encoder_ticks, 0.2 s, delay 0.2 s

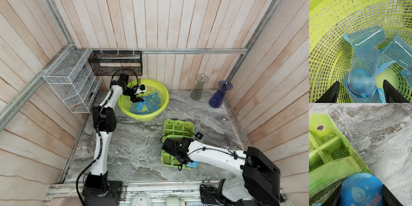R joints 58 92 55 -62 40 103, 211 -166 85, 48 -43 -77, -67 -74 0, 57. L joints -3 150 143 -59 46 74, 572 153 113, 25 -73 -64, -96 -13 -23, 67. Camera -51 28 799, 63 4 -77, 6 -100 0
2713,3092,2671,1348,2502,3224,57,2014,3750,3680,1381,2569,2895,67

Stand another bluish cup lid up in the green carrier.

2713,3092,2671,1348,2502,3223,16,2008,3754,3685,1381,2597,2896,66
